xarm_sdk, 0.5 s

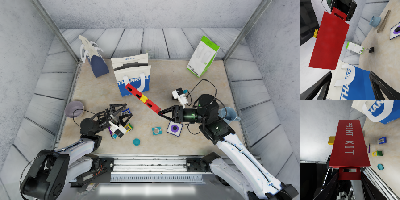R 197 -53 288, 12 97 -19, 23 -21 -95, 46. L 245 117 200, 46 -88 9, -24 -22 -94, 82. Camera 0 0 850, 43 0 -90, 0 -100 0
right.set_servo_cartesian([197.0, -52.7, 288.4, -101.4, -14.2, -3.9])
right.set_gripper_position(427)
left.set_servo_cartesian([244.9, 116.9, 199.6, -84.4, -18.4, -154.2])
left.set_gripper_position(767)

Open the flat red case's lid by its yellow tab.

right.set_servo_cartesian([232.3, -88.4, 309.8, -122.5, -40.2, 14.5])
right.set_gripper_position(0)
left.set_servo_cartesian([243.9, 83.5, 164.7, -91.6, -42.6, -128.3])
left.set_gripper_position(663)
